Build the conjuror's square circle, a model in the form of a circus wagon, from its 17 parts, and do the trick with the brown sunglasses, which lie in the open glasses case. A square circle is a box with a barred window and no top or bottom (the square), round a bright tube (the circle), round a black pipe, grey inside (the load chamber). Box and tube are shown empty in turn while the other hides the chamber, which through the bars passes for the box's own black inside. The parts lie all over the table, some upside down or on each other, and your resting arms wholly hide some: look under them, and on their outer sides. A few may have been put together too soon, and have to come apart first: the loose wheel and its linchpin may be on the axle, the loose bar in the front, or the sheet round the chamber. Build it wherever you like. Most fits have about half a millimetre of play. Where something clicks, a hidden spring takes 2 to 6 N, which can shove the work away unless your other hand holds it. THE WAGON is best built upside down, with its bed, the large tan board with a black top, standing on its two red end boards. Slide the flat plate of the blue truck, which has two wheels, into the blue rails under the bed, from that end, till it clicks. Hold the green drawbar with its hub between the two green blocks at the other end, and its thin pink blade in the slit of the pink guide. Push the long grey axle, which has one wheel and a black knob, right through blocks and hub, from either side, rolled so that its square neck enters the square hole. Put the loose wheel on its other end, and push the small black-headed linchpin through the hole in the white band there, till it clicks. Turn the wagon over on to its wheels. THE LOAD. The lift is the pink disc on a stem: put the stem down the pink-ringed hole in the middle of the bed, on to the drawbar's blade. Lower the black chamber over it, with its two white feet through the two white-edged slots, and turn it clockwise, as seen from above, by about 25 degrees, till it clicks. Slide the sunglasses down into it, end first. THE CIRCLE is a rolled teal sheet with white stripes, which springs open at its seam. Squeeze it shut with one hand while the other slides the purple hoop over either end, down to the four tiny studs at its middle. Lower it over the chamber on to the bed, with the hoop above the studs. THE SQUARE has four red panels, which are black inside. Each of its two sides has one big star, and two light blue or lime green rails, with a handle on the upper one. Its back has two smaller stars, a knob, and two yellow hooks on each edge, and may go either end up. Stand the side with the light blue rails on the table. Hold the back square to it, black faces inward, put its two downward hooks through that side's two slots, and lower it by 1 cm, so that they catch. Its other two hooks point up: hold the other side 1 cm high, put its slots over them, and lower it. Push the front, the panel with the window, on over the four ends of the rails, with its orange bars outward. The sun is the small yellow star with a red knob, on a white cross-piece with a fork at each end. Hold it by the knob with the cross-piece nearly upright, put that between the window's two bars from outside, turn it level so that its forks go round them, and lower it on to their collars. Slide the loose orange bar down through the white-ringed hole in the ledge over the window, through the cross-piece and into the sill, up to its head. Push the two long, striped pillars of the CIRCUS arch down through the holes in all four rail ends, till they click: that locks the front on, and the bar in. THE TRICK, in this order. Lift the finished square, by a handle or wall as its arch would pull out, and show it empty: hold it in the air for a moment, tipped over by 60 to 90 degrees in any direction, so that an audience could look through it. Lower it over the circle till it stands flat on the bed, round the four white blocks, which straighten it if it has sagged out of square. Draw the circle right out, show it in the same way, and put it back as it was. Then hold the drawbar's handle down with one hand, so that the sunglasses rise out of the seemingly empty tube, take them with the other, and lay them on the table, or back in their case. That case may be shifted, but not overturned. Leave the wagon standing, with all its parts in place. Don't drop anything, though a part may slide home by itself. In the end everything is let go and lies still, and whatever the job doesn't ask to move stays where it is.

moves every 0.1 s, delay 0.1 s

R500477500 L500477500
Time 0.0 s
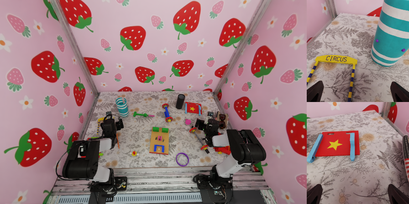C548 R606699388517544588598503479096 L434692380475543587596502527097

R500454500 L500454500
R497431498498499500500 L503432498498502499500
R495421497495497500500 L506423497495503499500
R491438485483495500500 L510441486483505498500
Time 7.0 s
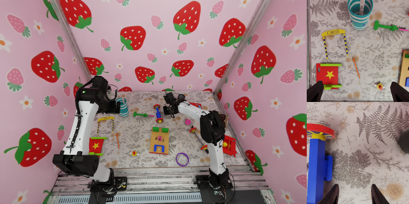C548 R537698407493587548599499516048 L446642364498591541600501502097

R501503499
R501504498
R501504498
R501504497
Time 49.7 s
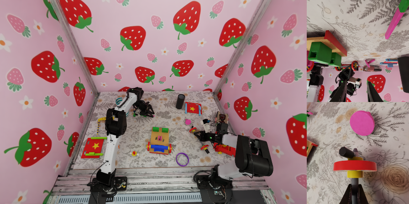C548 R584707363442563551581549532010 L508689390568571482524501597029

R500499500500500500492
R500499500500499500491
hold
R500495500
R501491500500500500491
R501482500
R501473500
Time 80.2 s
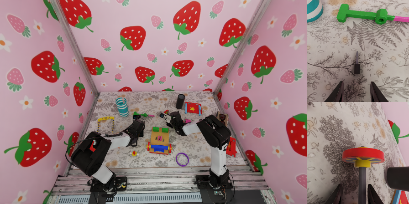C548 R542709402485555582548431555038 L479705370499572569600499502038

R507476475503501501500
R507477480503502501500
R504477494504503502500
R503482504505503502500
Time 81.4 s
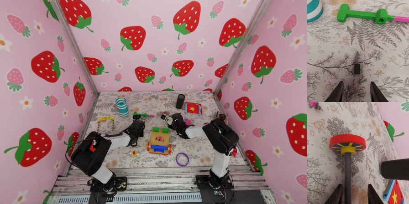C548 R543704395485554583549431553038 L479705370499572569600499502038

R500498502
R499499501
hold
hold
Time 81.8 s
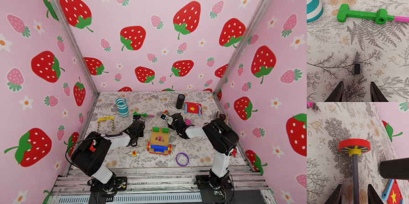C548 R543703396486553584549430552038 L479705370499572569600499502038

hold
hold
hold
hold
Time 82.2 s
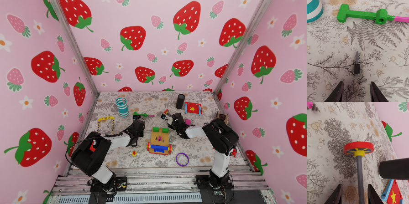C548 R543703396486553584549430552038 L479705370499572569600499502038

hold
hold
hold
R506488497495500506500
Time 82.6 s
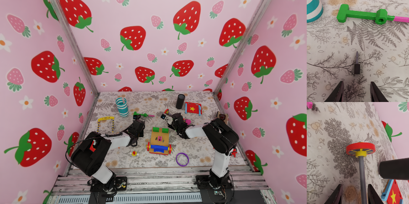C548 R543703396486553584549430552038 L479705370499572569600499502038

R513476494490500511500
R516466490486499516500
R516464488484498519500
R512477485481496519500
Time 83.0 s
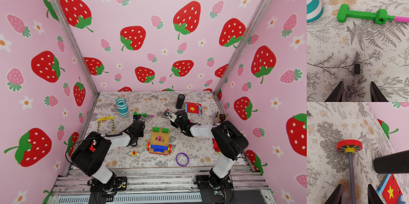C548 R548694395482555582558439554038 L479705370499572569600499502038

R509490482479495519500
R508499480477494519500
R508500479478494519500
R507497480479494520500
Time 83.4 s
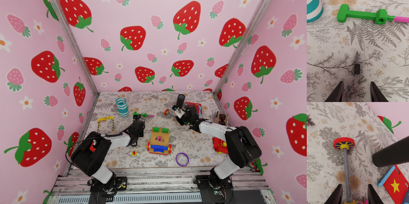C548 R554688393472563572567459562038 L479705370499572569600499502038

R506495480480495521500
R505494480481495522500
R505495480481494522500
R505495480481494523500
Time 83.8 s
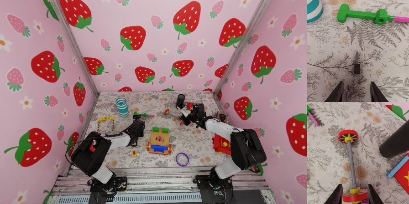C548 R560688389459568561573484567038 L479705370499572569600499502038

R505494480481494523500
R505494480482494523500
R504496479481494523500
R504499479481494523500
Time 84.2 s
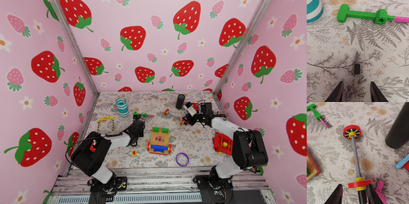C548 R565687386446567551574508567038 L479705370499572569600499502038

R504503479480494524500
R505506478479494524500
R505507478479494525500
R505510478480494525500
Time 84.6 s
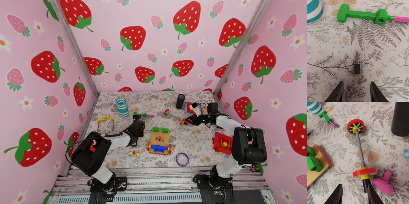C548 R571689382432563539569537562038 L479705370499572569600499502038

R505513478482493525500
R500517481487493520500
R495516485492494515500
R492512489496495511500
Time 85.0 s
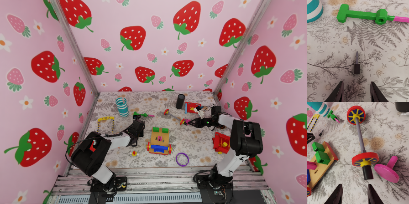C548 R575696378423556529561556555038 L479705370499572569600499502038

R492510491498496509500
R493512490498496507500
R494512490497496507500
R494511491498496506500
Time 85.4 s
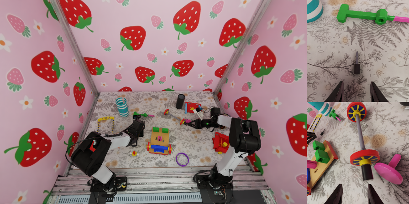C548 R574698378421554528559558556038 L479705370499572569600499502038

R495511491497497506500
R495511490497497506500
R495511490497497507500
R495508490497497507500
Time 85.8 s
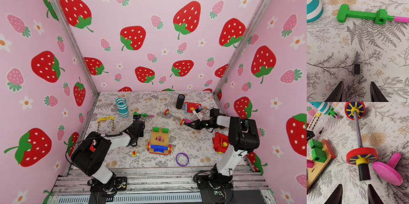C548 R574702378420554527559558557038 L479705370499572569600499502038

R495505490497498506500
R495502490498498506500
R495501490497498506500
R495500490497498506500
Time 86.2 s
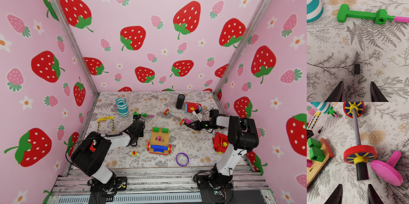C548 R574703378420554527558558557038 L479705370499572569600499502038

R495500491497498506500
R496501491497498505500
R497501493497498504500
R498502495498499502500
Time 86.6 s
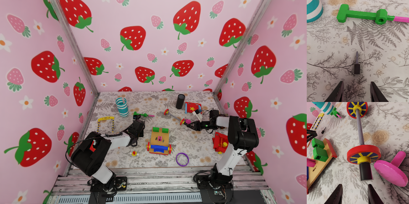C548 R573702377418551526556560557038 L479705370499572569600499502038

R499501497
hold
hold
hold
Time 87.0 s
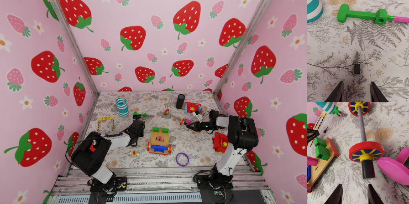C548 R573703376417550525554562557038 L479705370499572569600499502038

hold
R507480498
R513459495500499498500
R519439494
R520426496503498497500
R523434498501497496500
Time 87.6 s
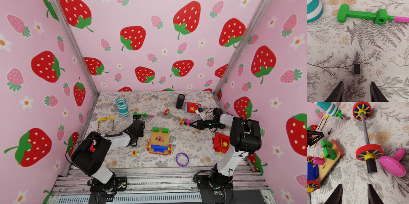C548 R577693376417550525555562557038 L479705370499572569600499502038

R525446500498496496500
R518477510496495494500
R508506517495494492500
R501524516493494491500
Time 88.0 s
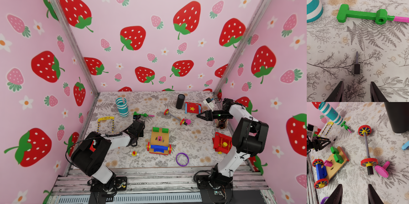C548 R585675381419551527556557561038 L479705370499572569600499502038

R487526518495492487495
R477518522499491483495
R477511520501492484500
R474511520502493482500
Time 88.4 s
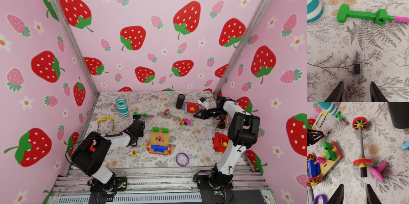C548 R579683387422561516555553565034 L479705370499572569600499502038

R474512521501494481500
R477511519501495482500
R475512519501495483500
R476514518501497483500
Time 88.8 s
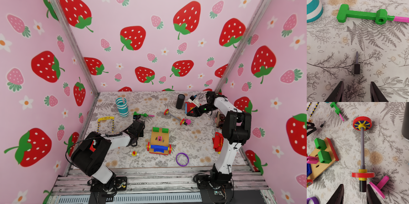C548 R570685391429570511555546570034 L479705370499572569600499502038

R476517519501497483500
R476518518502497484500
R485513514502499488500
R492514512502501491500
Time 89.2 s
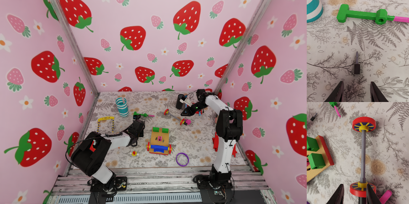C548 R561690394437578506555539574034 L479705370499572569600499502038

R496514512502502493500
R495515512502502494500
R494513509502501495500
R494512508501501495500
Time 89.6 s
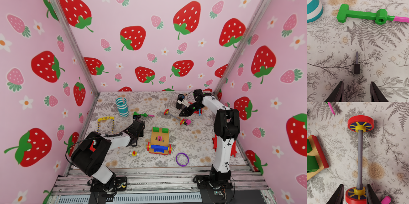C548 R560694395441580506557536574034 L479705370499572569600499502038

R495511507501501496500
R495513506501501496500
R495514505501501496500
R494514504501501495500
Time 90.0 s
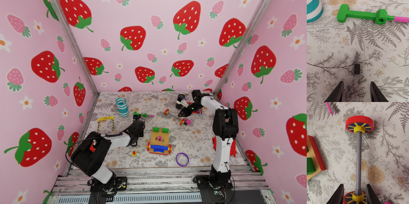C548 R558696396441581506557535574034 L479705370499572569600499502038

R494514504500501495500
R495512504500501496500
R497510504500501496500
R499508504500502496500
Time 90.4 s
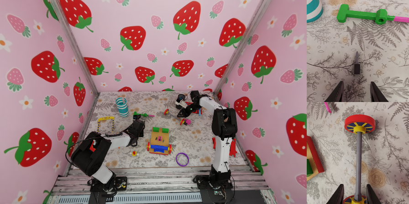C548 R557698396442581506557535575034 L479705370499572569600499502038

R499506503500502496500
R499506503500502497500
R499506502500501497500
R499505502
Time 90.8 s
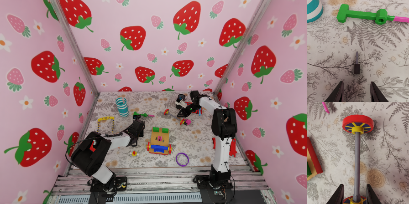C548 R557699397443582507558534574034 L479705370499572569600499502038

R500505501
R500503501
hold
hold
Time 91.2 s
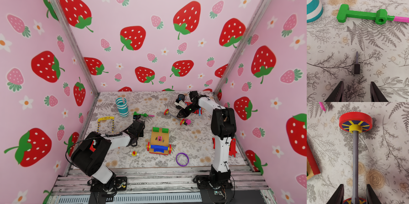C548 R557700397445583507559533574034 L479705370499572569600499502038

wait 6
R496504501500500500493
R492509501500500500493
R489513502500500500495
R490514501
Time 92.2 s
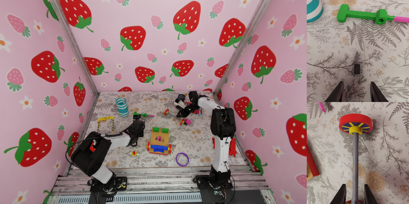C548 R555701397445583507558533574027 L479705370499572569600499502038

R493513501
R496511501
R497510502
R496510501
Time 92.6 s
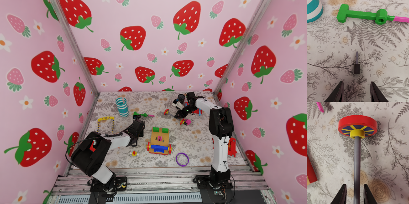C548 R552704398444583507558533575026 L479705370499572569600499502038

R496511500
R496512500
R498509500
R500507500
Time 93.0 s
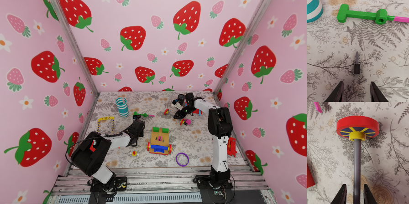C548 R551706398444583507558533575026 L479705370499572569600499502038

R501505500
R501504499
R501504499
R501504498
